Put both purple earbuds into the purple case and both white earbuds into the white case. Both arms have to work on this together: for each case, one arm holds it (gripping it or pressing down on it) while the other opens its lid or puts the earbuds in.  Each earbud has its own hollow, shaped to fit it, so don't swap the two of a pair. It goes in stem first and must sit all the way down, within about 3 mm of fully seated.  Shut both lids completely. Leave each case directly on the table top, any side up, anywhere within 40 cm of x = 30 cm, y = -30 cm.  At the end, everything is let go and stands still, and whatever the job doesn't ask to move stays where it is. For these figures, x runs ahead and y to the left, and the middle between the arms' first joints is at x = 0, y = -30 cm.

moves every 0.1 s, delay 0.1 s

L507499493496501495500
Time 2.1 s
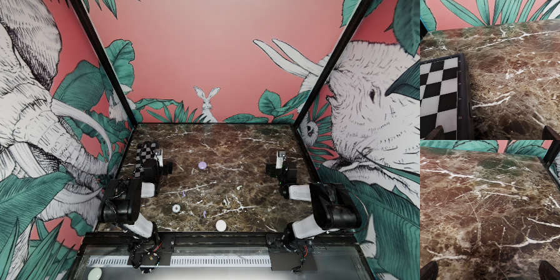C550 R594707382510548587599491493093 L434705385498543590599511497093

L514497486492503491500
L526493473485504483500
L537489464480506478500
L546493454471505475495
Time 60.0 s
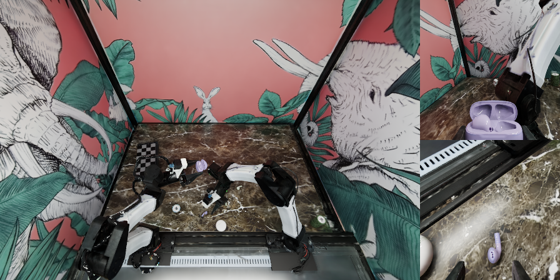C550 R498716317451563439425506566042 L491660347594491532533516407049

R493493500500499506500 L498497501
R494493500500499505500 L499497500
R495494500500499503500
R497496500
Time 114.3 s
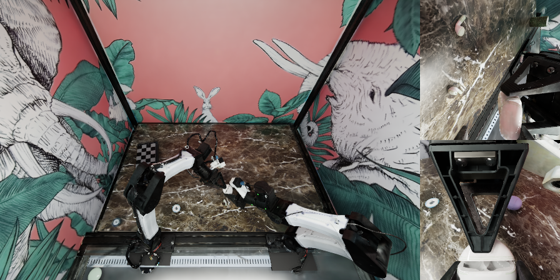C550 R520693336421540546551501586049 L515692337571560462550420467047

L492511504497499503500
L491510504497499503500
L490507505497499503500
L490504506497500502500
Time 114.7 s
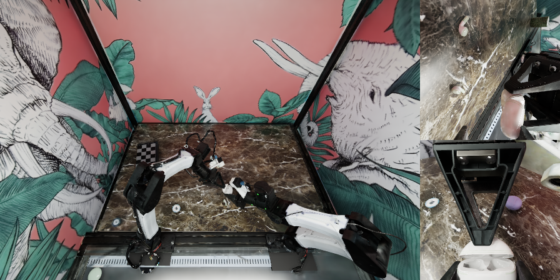C550 R520693336421540546551501586049 L514692338571560462550420467047

L492504505497500502500
L495505504
L497507502497500502500
L498507502497499502500
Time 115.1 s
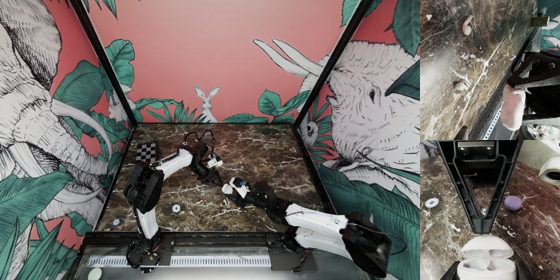C550 R520693336421540546551501586049 L512692339570560462551420467047

L499507503498499502500
L499506503
L499503502
L499501502
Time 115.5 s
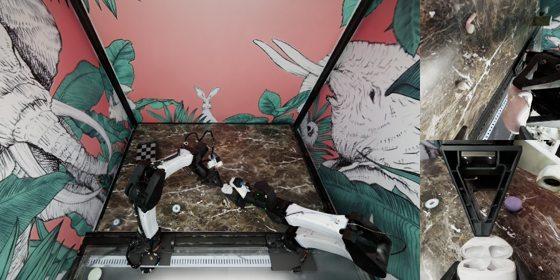C550 R520693336421540547551501586049 L512693339570560461552420469047

hold
hold
hold
hold
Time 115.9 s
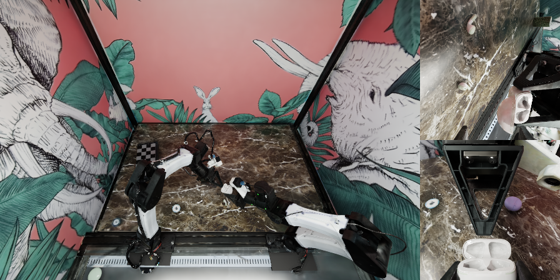C550 R520693336421540547551501586049 L512693340570560461552420469047

hold
R503496500500500503490 L495496503499499503500
R506491500500499505490 L490491506498499506500
R516475500500498513490 L491495508497497517500
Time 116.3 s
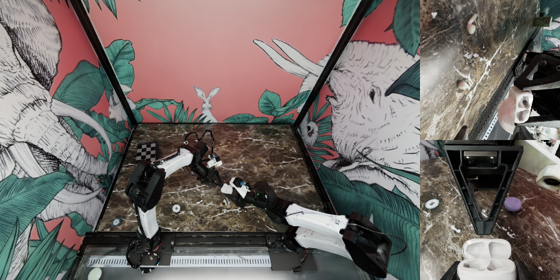C550 R520692336420538547551501586049 L511692340569561461553420470047

R526463499500497520490 L493502505495497526500
R534455495500493524490 L496512500495494536500
R535454490501489525490 L497519495495491542500
R531453488503483523490 L498523490499487544500
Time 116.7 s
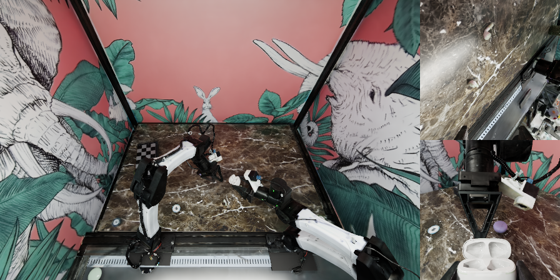C550 R532672341416512552553506585049 L512691345553576463573436474047

R526453487505479521490 L498524490503483545500
R520450490509476515490 L500527487509479542500
R515447494512474511490 L503528485514477540500
R509444499516475504490 L506529482518476534500
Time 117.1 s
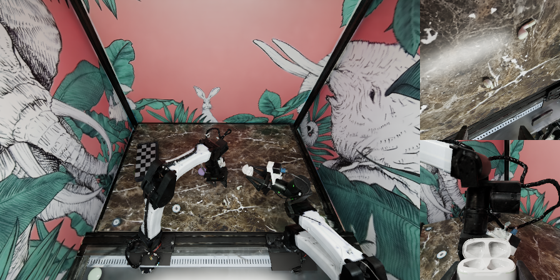C550 R541658343411492544543507590049 L515697340528592471592466480047

R506443501520477498490 L509530483521476529500
R503456498518482493490 L507533487520478522500
R503467497515486490490 L504535492519480517500
R502489497505491492490 L500533500514485511500
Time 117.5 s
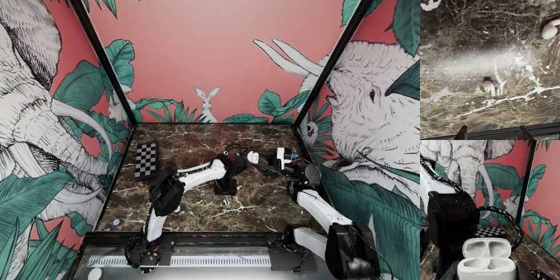C550 R543639345404485523525487596049 L521704330506599489599493492047

R502504502497495495490 L497530507510489507500
R501514504492498497490 L496520509507493504500
R502513506491499499490 L496513507505496503500
R502512507491500499490 L496508504504497502500
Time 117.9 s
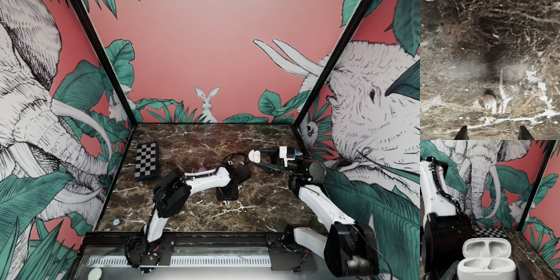C550 R543635344402488516518478596049 L521711330501600496600499501047

R502511507492501500490 L495506503504498503500
R502509506492501500490 L494506502503499503500
R501508505494501500490 L493506502503499503500
R501506504496501500490 L494505501502500503500
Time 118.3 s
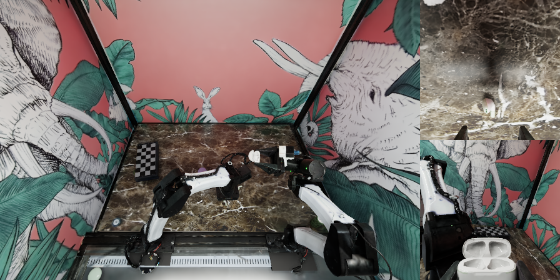C550 R544637345402490516518482597049 L521711331501600498600499503047

R500505502 L497503500
R500503501
R500502500
hold
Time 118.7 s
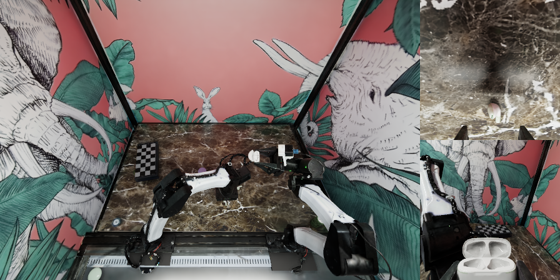C550 R544638345402490517518486597049 L520712331499600500600501503047

hold
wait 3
L501507499
L502513499
L501517499
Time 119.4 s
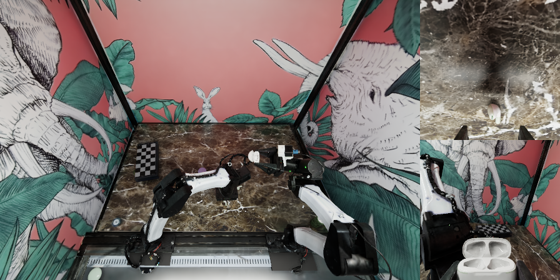C550 R544639345402491517518486597049 L520713331499600500600501503047

L502518499
L503514500
L504511501
L503508501
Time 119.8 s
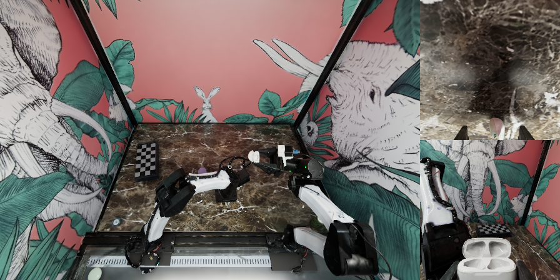C550 R544639345402491517518486597049 L519718331498600499600502503047

L502507500
L502505500
L502503500
L501502500
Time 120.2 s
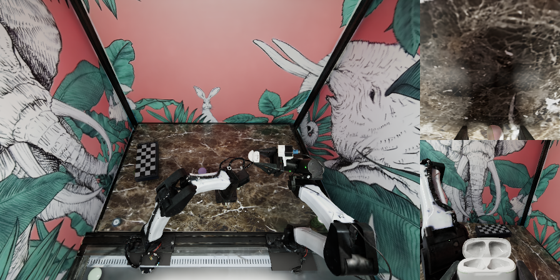C550 R544638345402490517519485597049 L520720331499600500600501503047

L501502499
L501502499500500500495
L501501499500499500495
L500501499500499500494
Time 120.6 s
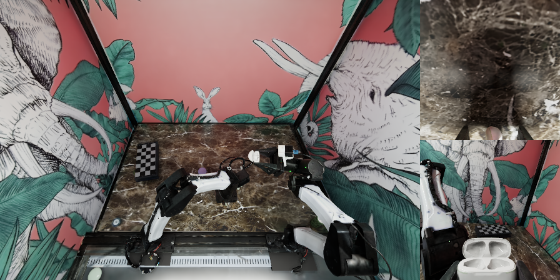C550 R544638345402490517519485597049 L520720331499600500600501504043

L500501499500500500494
L500500499500500500494
L500500500500500500494
L500499500500500500494
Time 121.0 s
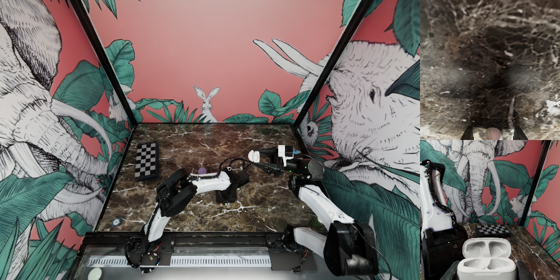C550 R544638345402490517519485597049 L520720331499600500600501504036

L500499500500500500494
L500499500500500500494
L500499500500500500494
L500499500500500500494
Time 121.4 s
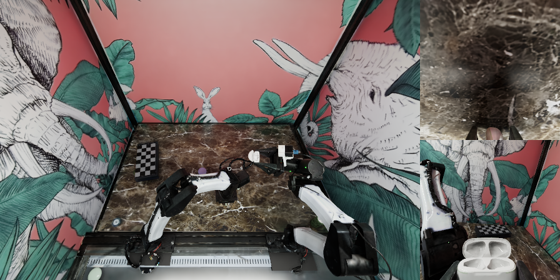C550 R544638345402490517519485597049 L520720331499600500600501504026

L500499500500500500494
L500500500500500500494
L500499500500500500494
L500499500500500500494
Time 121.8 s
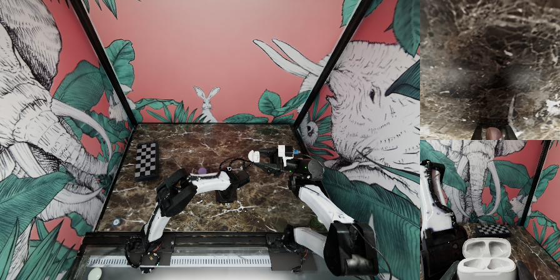C550 R544638345402490517519485597049 L520720331499600500600501504018

L500499500500500500494
L500499500500500500494
L500500500500500500495
L500500500500500500495
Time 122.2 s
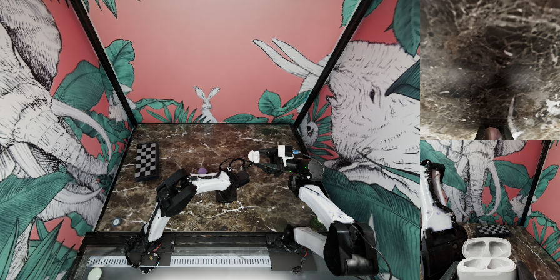C550 R544638345402490517519485597049 L520720331499600500600501504015

L500499500500500500495
L500500500500500500507
hold
hold
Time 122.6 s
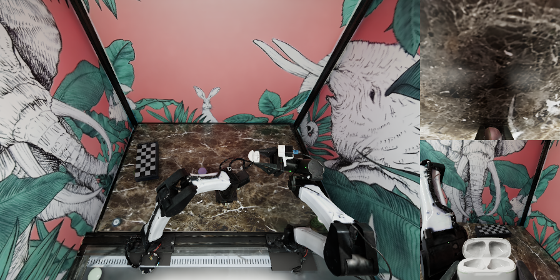C550 R544638345402490517519485597049 L520720331499600500600501504015

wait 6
L501487502500498500500
L501475505500496500500
L504472518500484499500
L505474530500472499500
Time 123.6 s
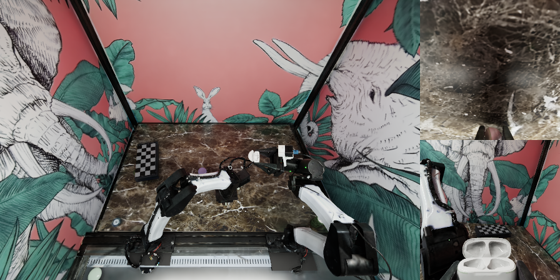C550 R544638345402490517519485597049 L521718332498600500600502506015

L501483541500461500500
L496494545498455502500
L492501543497453503500
L491501542497452502500
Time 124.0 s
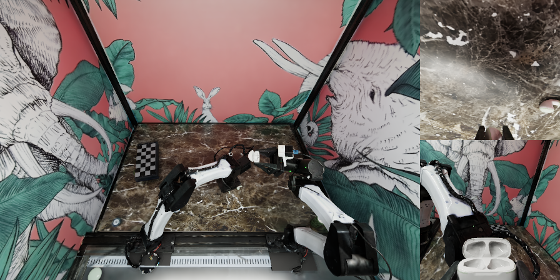C550 R544638345402490517519485597049 L523712347500600501589499546015

L490500539498454501500
L489501537498457501500
L489509529498464501500
L491516523498470501500
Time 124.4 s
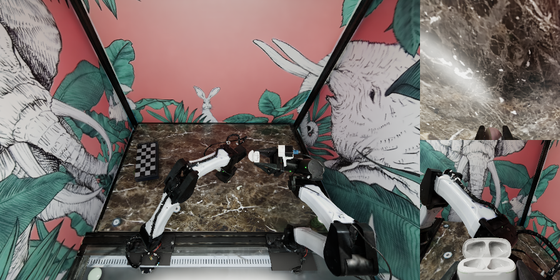C550 R544638345402490517519485597049 L522712358500600501566499576015

L493521512498480502500
L497522507499488500500
L500514505500494499500
L500508504501496499500
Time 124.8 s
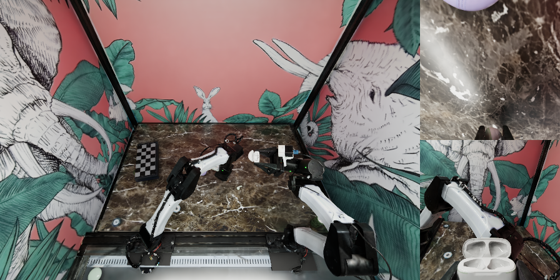C550 R544638345402490517519485597049 L519718362498600499549502587015

L500505504
L499505503
L498505502
L497504502
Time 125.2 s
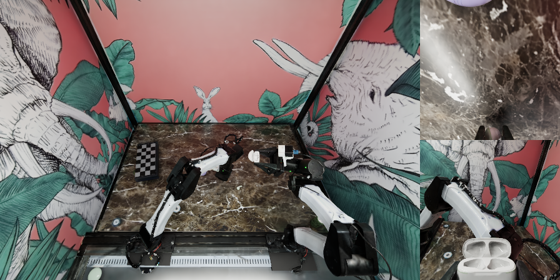C550 R544638345402490517519485597049 L520718362499600500548501588015

L497504501
L497504501
L498503501
L499502500
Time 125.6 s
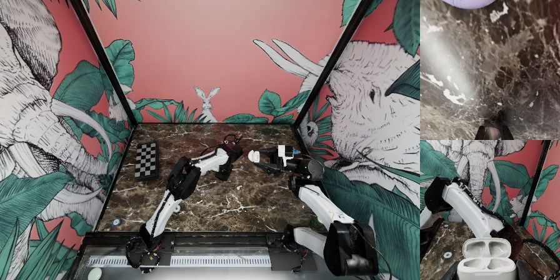C550 R544638345402490517519485597049 L520719363499600500547501588015

hold
hold
hold
hold
L500499500500500500529
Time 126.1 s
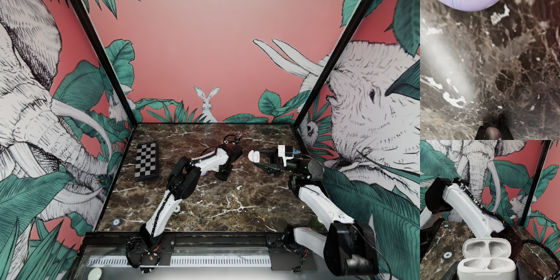C550 R544638345402490517519485597049 L519720363499600499547501588015

L500499500500500500529
L500498500500500500517
hold
L500484500499502499500
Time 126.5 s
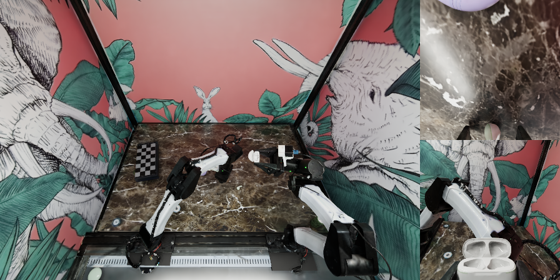C550 R544638345402490517519485597049 L519720363499600499547501588042

L500470501499504499500
L499461503497516496500
L499459504495528492500
L496465502493539490500
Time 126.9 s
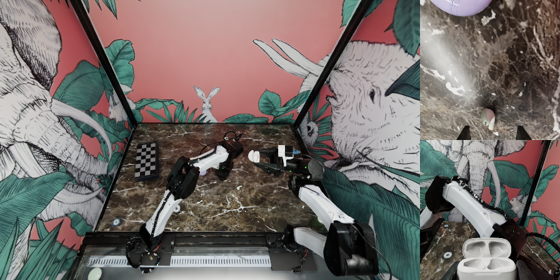C550 R544638345402490517519485597049 L520712365501600499555500584042

L495469500492545488500
L497472498493549485500
L499475498494551484500
L501479497496552482500
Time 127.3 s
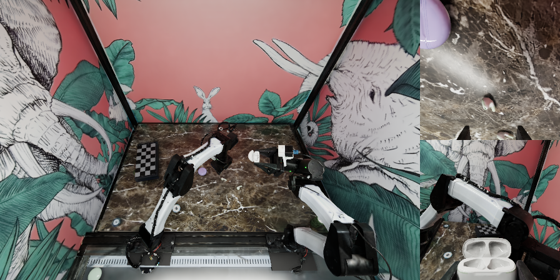C550 R544638345402490517519485597049 L517705367509599491583497556042

L503481497497552480500
L503485496499552479500
L504487497501551477500
L505488497503550476500
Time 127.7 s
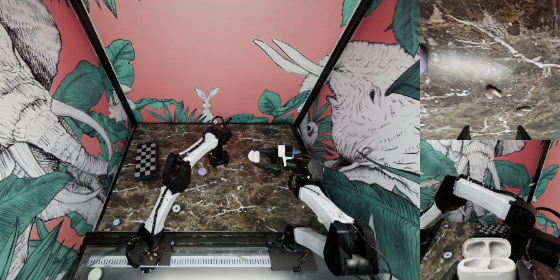C550 R544638345402490517519485597049 L516701368518597483597485519042

L506489498505550474500
L507491498507549472500
L508492497509548471500
L509496496511547469500
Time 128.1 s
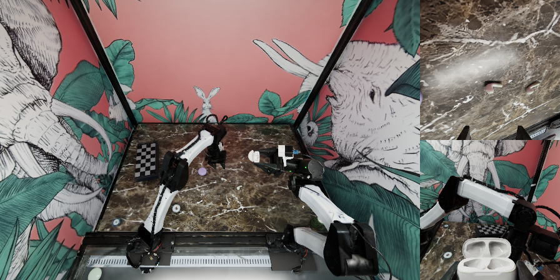C550 R544638345402490517519485597049 L515700368528593476591466475042

L510497496512546468500
L512495498516544466500
L514492500519543463500
L514494498521542462500
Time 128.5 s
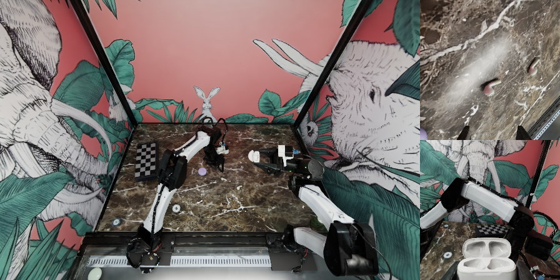C550 R544638345402490517519485597049 L514706366538586466559449438042

L516490500524541460500
L517487501527539459500
L518485502529538457500
L518486502530536457500
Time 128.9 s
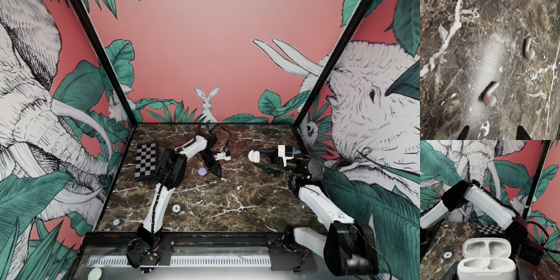C550 R544638345402490517519485597049 L513712364547579461523447419042

L518486503531535457500
L517486503531532459500
L517484503531529461500
L516482504528524465500
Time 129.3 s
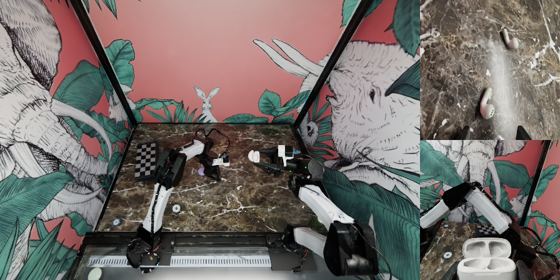C550 R544638345402490517519485597049 L514717362559570459477466409042

L516479505525520468500
L515479505521515473500
L513478504517512477500
L511477504513508482500
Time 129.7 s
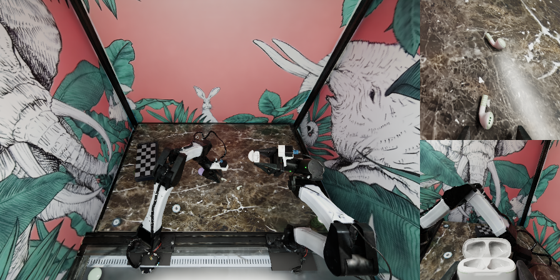C550 R544638345402490517519485597049 L516719362566564460458487410042

L510477504509505486500
L510476504507503488500
L509476503505502489500
L509476503504502489500
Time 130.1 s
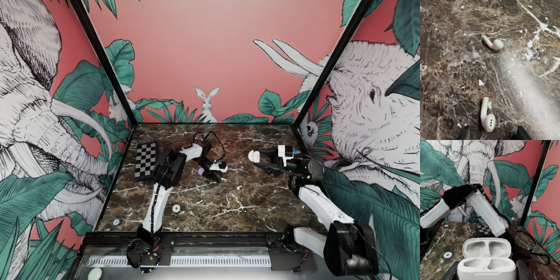C550 R544638345402490517519485597049 L516719362567563461454493411042

L507477502503501491500
L506483502502500493500
L503490501501500496500
L501498500
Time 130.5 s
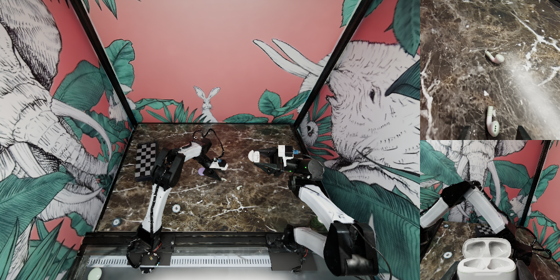C550 R544638345402490517519485597049 L518713363571559462453500412042

L499503499
L499504499
L499504499
L499504499
L499504499
L499504499
L499504499
L499504499
L499504499
L499503499
L499503499
L499503499
L499503499
L499503499
L499503499
L499503500
L501510497500506501500
L503516495500512501500
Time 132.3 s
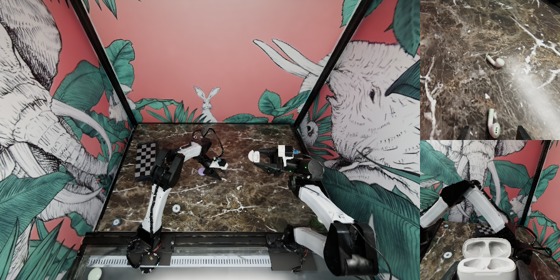C550 R544638345402490517519485597049 L518713362572558461453500412042

L504518497501511501500
L503515497502509500500
L501508496503505499500
L503505499503504499500
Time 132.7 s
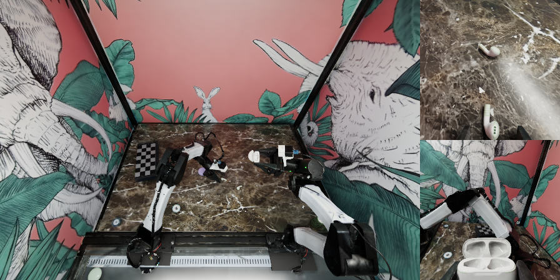C550 R544638345402490517519485597049 L518719362568558455447497415042

L504505500503503499500
L504506500503502499500
L504506501502502500500
L504505501
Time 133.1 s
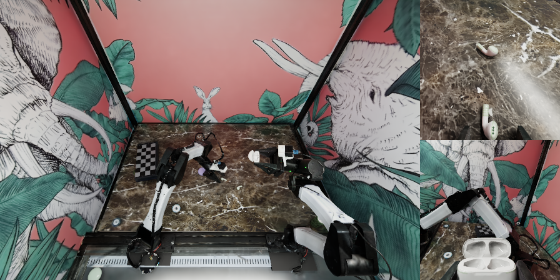C550 R544638345402490517519485597049 L518719362568558455446498416042

L504506501
L503505500
L503505500
L503505500
L502505500
L501505500
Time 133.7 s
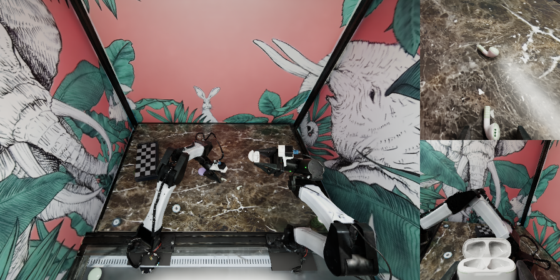C550 R544638345402490517519485597049 L519719362568557455445499416042

L500505500
L499505500
L499505500
L499505500
L499505500501500501495
L499505500501500501495
L499505500500500501494
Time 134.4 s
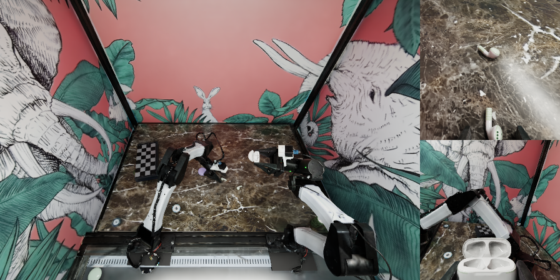C550 R544638345402490517519485597049 L519720362569557455445501417038

L498504498500500502494
L497504498499500502494
L497504497499500502494
L497504498499500502494
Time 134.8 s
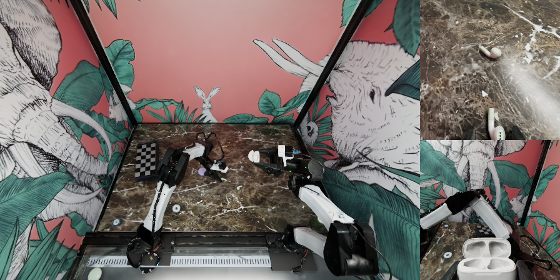C550 R544638345402490517519485597049 L519720363569557456445502417032

L497504498499500502494
L497504498499500502494
L497504498499500502494
L497504498499500502494
